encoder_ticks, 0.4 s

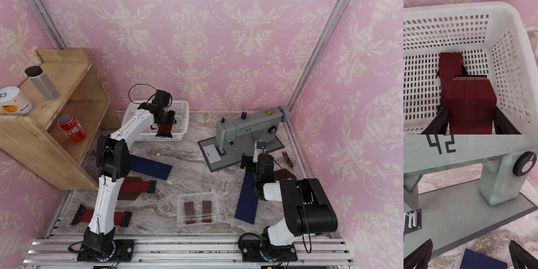R joints 3 87 20 42 5 3, 376 -301 93, 91 -4 -42, -5 -100 0, 95. L joints -20 138 128 -44 -9 -11, 578 127 136, 60 -6 -80, -10 -100 0, 53. Camera -128 -55 867, 63 0 -77, 0 -100 0
2082,3042,2280,2524,2103,2080,95,1823,3623,3505,1545,1949,1923,53

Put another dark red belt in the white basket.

2082,3042,2280,2524,2103,2080,95,1840,3666,3497,1654,1974,1971,48
